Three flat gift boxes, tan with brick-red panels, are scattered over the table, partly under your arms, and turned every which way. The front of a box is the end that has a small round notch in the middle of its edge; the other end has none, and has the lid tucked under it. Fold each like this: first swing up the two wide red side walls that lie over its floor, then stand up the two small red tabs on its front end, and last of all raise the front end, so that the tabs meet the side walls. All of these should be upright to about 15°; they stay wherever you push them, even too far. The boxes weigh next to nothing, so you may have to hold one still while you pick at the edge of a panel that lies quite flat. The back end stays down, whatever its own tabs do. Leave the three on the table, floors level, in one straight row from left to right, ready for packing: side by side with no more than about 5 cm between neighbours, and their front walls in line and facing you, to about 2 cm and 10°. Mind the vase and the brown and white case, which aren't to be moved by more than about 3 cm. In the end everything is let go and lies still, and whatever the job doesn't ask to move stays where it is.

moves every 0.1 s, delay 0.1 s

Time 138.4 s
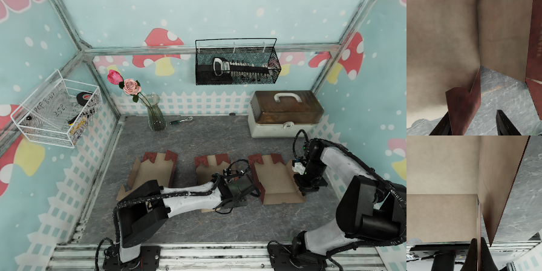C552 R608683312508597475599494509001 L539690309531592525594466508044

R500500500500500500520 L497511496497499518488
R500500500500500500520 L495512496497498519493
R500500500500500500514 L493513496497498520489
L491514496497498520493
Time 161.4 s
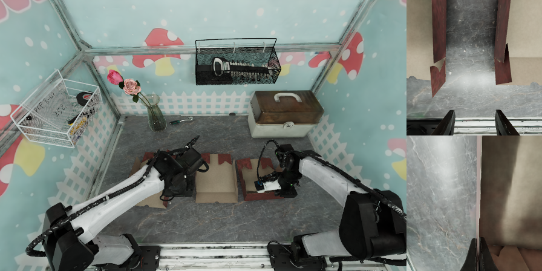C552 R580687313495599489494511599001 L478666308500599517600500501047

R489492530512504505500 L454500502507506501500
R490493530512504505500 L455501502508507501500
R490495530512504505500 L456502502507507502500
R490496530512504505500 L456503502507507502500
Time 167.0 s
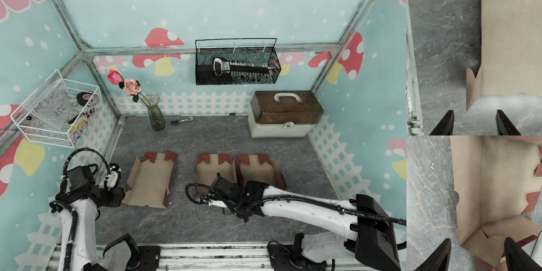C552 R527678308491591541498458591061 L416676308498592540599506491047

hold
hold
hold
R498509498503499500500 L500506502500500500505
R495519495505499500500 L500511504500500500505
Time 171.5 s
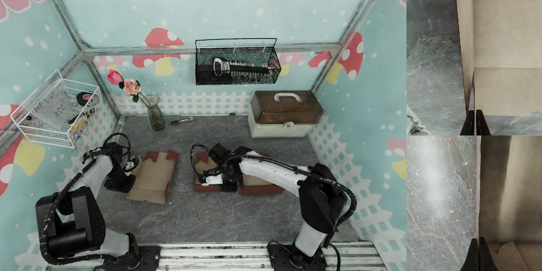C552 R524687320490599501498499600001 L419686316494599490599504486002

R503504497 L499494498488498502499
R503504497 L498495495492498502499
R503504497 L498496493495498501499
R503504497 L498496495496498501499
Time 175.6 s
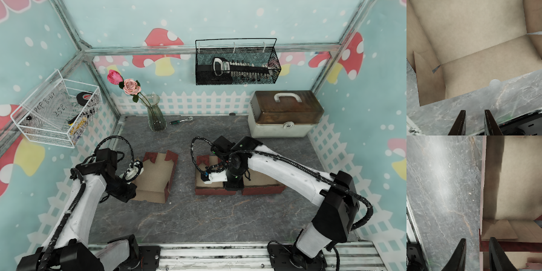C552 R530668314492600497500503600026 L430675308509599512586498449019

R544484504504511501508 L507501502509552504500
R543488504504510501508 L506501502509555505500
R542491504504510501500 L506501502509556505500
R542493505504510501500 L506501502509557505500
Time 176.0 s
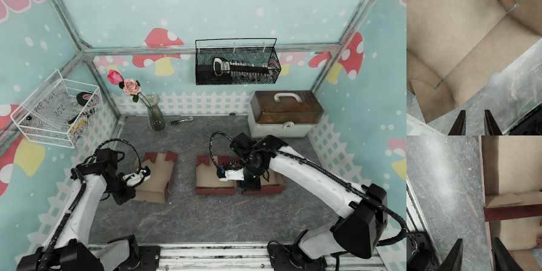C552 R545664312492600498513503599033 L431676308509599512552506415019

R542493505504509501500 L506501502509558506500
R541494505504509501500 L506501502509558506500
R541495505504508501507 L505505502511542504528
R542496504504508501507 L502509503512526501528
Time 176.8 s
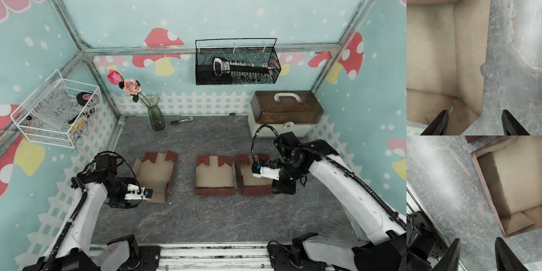C552 R574662310492600500538503593039 L430680308510597521492522403074

R528499503503503501500 L503507510513503496500
R523498504504502501500 L504502509510503497500
R520498506504501501500 L505499508507502497500
R520498506504502501500 L505499506505502497500
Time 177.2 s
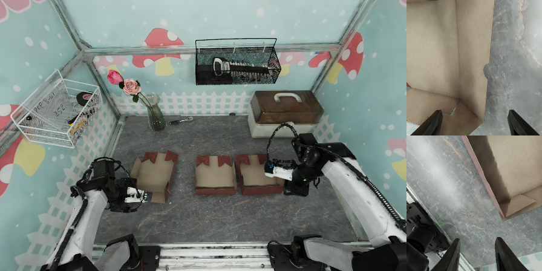C552 R583662309492600501544503590039 L429682310510596528491529405074

R517498506503502501500 L505500504504502497500
R513498506503501501500 L506500503503502497500
R511498506503501501500 L505500501503501497500
R510498506504501501500 L503500501
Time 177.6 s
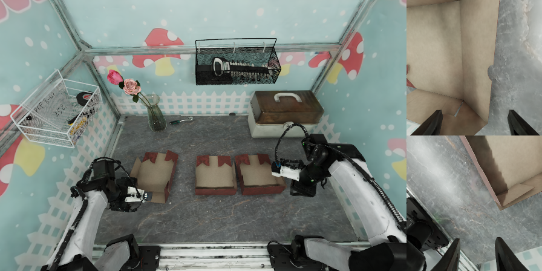C552 R588662309492600501546503589039 L430682310512595530490531405074

R510498507504501501500
R510498507504501501500
R509498507504501501500
R506498507504501501500
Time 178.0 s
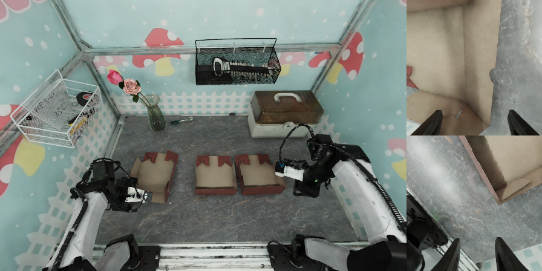C552 R591662309492600501548503588039 L431682311514594531490533406074

R504498507503500501500
R502498507503500501500
R502498507503500501500
R502498508504500501500
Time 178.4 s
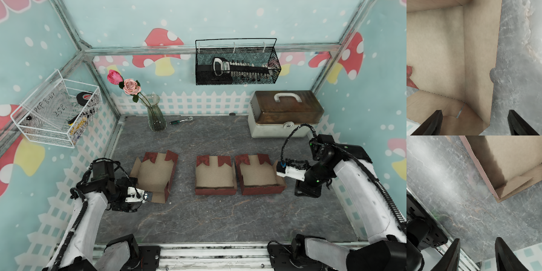C552 R591662308492600501548503588039 L431682311514594531490533406074

R502498508504500500500
R501498508504500500500
R501498508503500500500
R501498507503500500500
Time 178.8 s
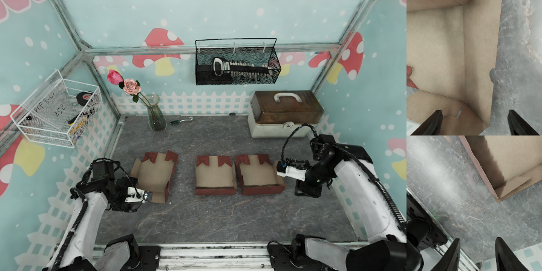C552 R592662309492600502548502588039 L431682311514594531490533406074

R501498505
R501498504
R501498503
R500498502
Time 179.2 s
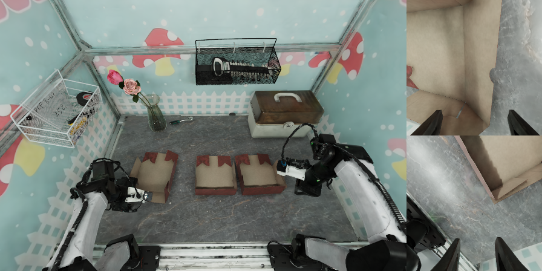C552 R592662310491600504548501588039 L431682311514594531490533406074

hold
hold
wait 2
L500500500500500500493
L500500500500500500493
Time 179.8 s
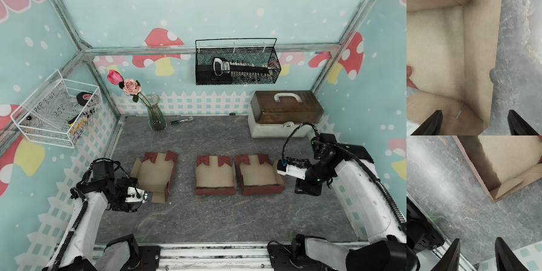C552 R592661310492600504548500588039 L431682311514594531490533406073

hold
hold
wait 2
L499514505
L499528509
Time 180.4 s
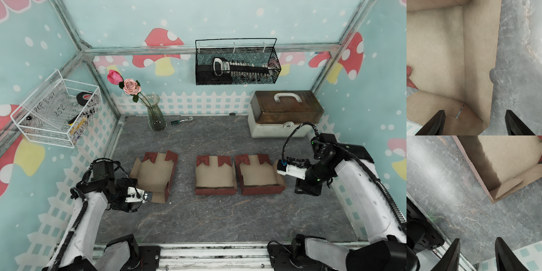C552 R592661310492600505548500588039 L431682311514594531491532406068

L499528510
L499520513
L498511517505500502500
L499510516504500502500
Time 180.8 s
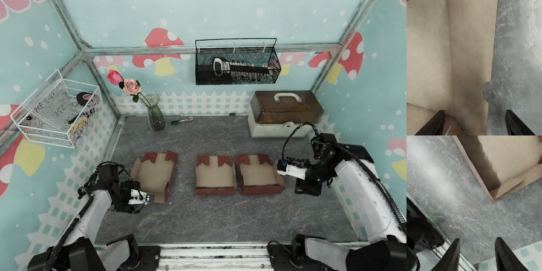C552 R592661310492600504548500588039 L430692311515595528491529405068

L500510512503500501500
L499505509503499501500
L499501507503499501500
L500498507
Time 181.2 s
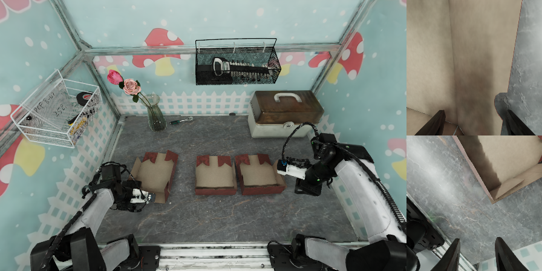C552 R592661310492600504548500588039 L430695314514594530490531405068

L501497507
L501493507
L501488508499499501500
L500484511495499502485
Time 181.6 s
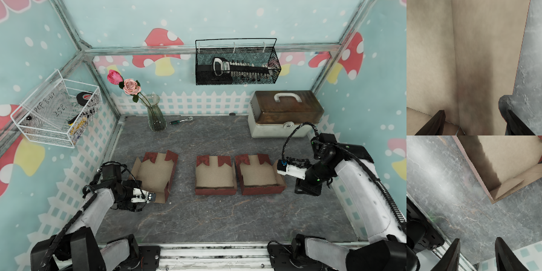C552 R592661310492600504548500588039 L431695314514594530490532406068

L500483514491499502485
L500486512487499502481
L500489509484498502488
L501491506485498502486
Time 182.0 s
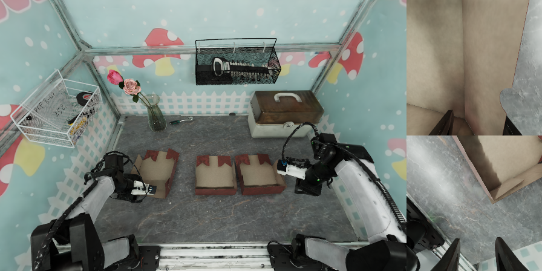C552 R592661310492600504548500588039 L431691319513597522489523403045

L501492504486498502492
L501493502487498502500
L501494501486498502491
L501494501485499503491
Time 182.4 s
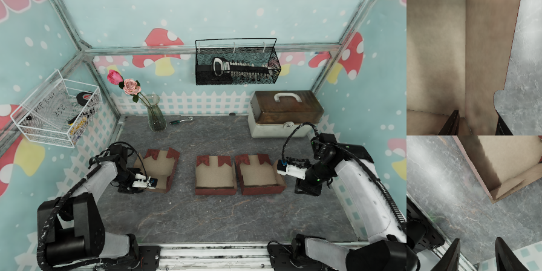C552 R592661310492600504548500588039 L431690322512599509489510401033

L501495499488499502487
L501496496492499502492
L501496494495499501500
L501496496497499501500
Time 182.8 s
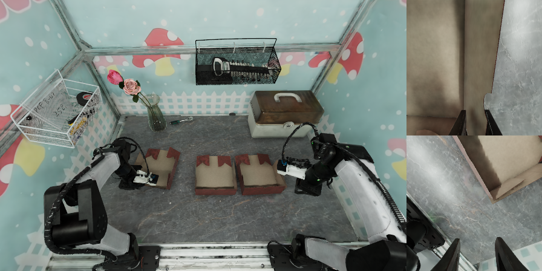C552 R592661310492600504548500588039 L431689323511599499490501401019

L501496498
L501496499
L501496500
L500497501
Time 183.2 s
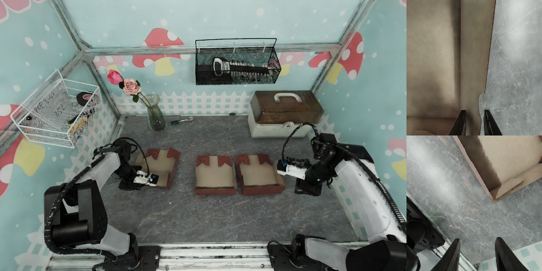C552 R592661310492600504548500588039 L431689322511599498490499400019

L500498500500500501481
L500500500500500500481
L500502497499500500492
L500504493
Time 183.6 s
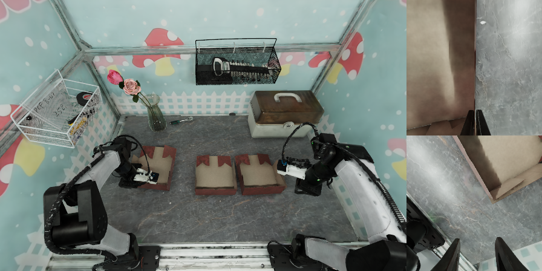C552 R592661310492600504548500588039 L431687323510600499490500401002

L501504495
L501504496
L501503496
L500503497
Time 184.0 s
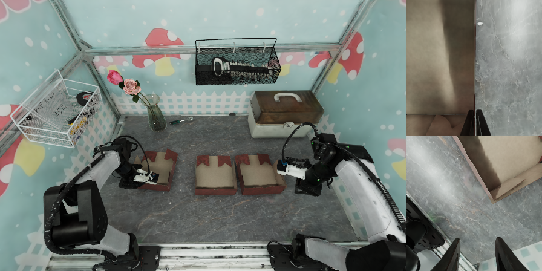C552 R592661310492600504548500588039 L431688323510599499490500400002

L500503497
L500503497
L501503497
L501503497
L501503497
L500503497
L500503497
L501503497
L501503497
L501503497
L500503497
L500503497
L501503497
L501501497
L501499497
L503494496
L505489495499500500499
L519489491499497500499
L533490486499495500499
L533490490501494500499
L534490492502492500499
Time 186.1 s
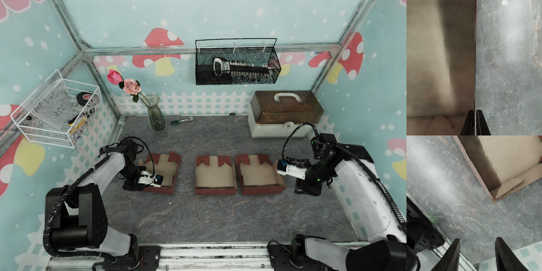C552 R592661310492600504548500588039 L439687318509599494489495401002

L535490495504490500499
L530491497504490499499
L529491499505490499499
L526491502505490499499
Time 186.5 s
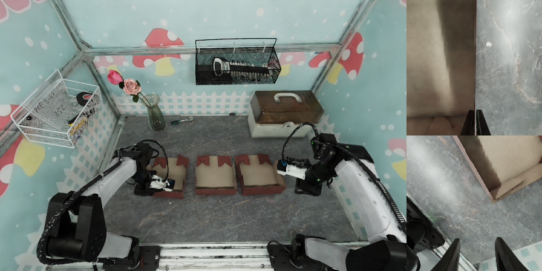C552 R592661310492600504548500588039 L448687314508599493494494400002

L519492504505492498499
L512493508506494498499
L505494510506495498499
L504496511507496498499
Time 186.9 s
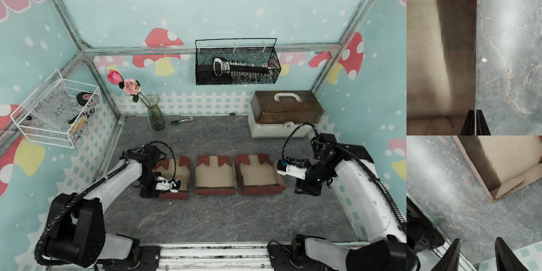C552 R592661310492600504548500588039 L453687312508599492499493400002

L504498512507497498499
L503500512507497498499
L503499513507498498499
L503499513506498499499
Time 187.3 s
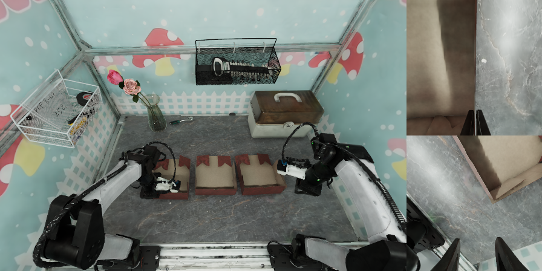C552 R592661310492600504548500588039 L453687312509599493500493400002

L503499513506498499521
L503498513506498499521
L502498513506498499515
L503496513506499499500
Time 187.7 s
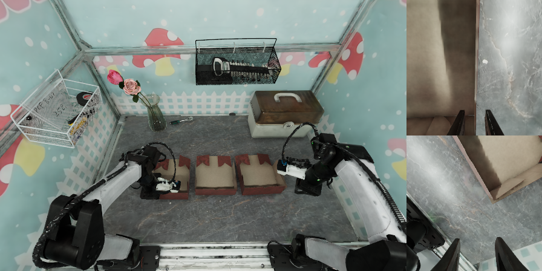C552 R592661310492600504548500588039 L453688312509599495501495400021

L502496511505499499500
L502496508503499499500
L501494505
L501493504
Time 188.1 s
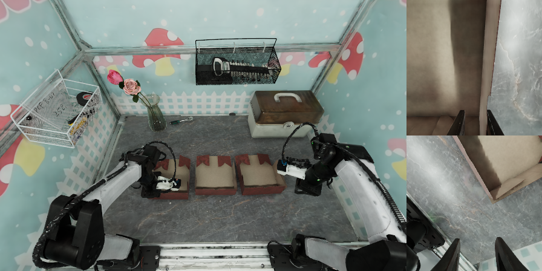C552 R592661310492600504548500588039 L453688314509600497502497400021

L501475503
L501458502
L499445501
L496442495
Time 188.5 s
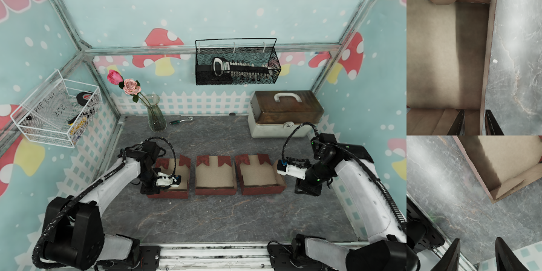C552 R592661310492600504548500588039 L454679318510599501502501400021

L481456486497495500518
L467470480495490500518
L459480477495487500510
L459484478496487500500
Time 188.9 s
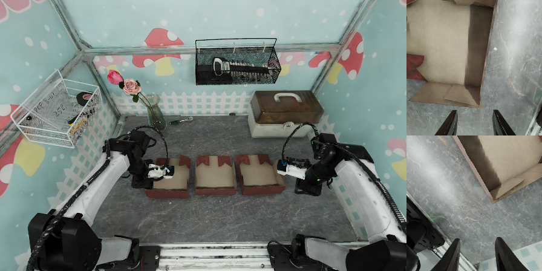C552 R592661310492600504548500588039 L448668317510599502512501401039

L460485481498487500500
L463487483499488500500
L475490487500493500500
L480491488500496499500
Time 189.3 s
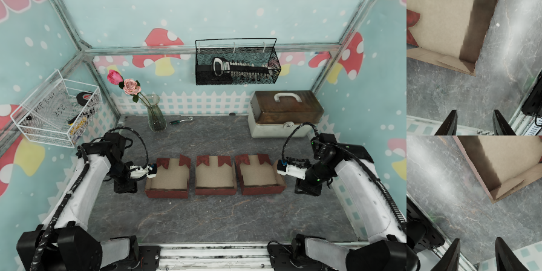C552 R592661310492600504548500588040 L433665312509600502532499405039

L482492490500497499500
L482493490500496499500
L486493491501497499500
L489493493501498499500
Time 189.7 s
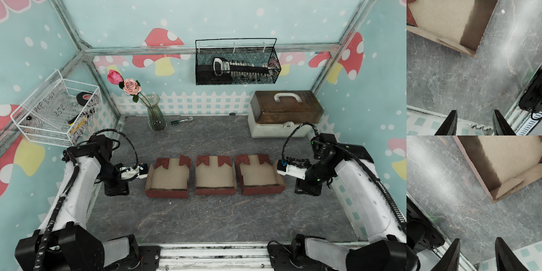C552 R592661310492600504548500588040 L427665310509600501538498407039

L492493493501499499500
L493494494501499499500
L494493494501499499500
L493493494501499499500
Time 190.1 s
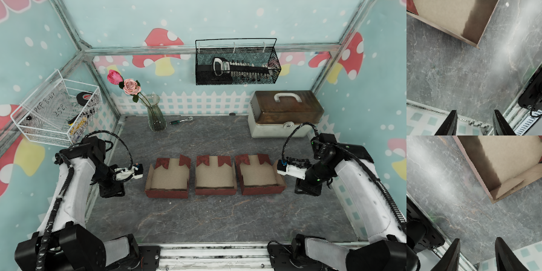C552 R592661310492600504548500588040 L423665308509600502542498409039

L494493495501499499500
L497493496
L500494497
L502494497
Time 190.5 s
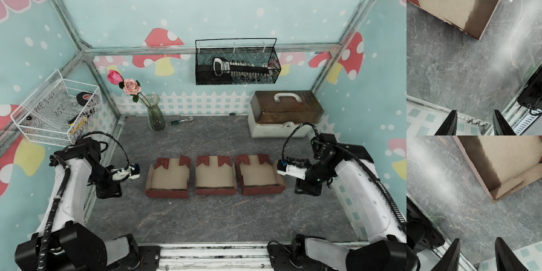C552 R592661310492600504548500588040 L421664308509600502544498410039

L502494497
L502494497
L502494497
L502495497
L502496498
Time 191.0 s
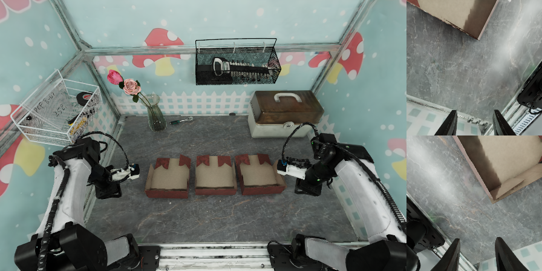C552 R592661310492600504548500588040 L421663307509600503543499410039

L502498499
hold
hold
hold
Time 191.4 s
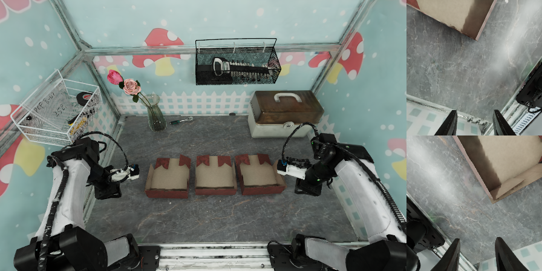C552 R592661310492600504548500588040 L422663307510599503542498409039

hold
hold
hold
hold
